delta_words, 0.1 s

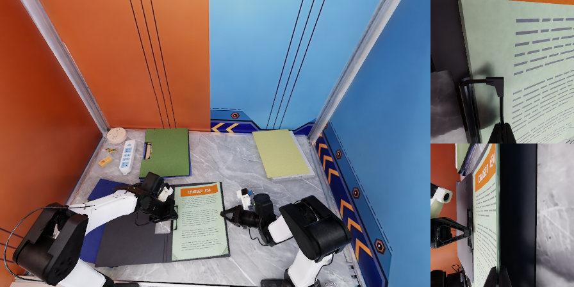R 43 807 316, -86 41 31, 44 90 4, 2. L -153 808 307, 52 85 3, 85 -52 7, 4. Camera 835, 1 76 65, 100 -1 0

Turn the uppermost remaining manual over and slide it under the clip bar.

R left 1 up 1 away 3 cw 1 close 2 L right 0 close 4
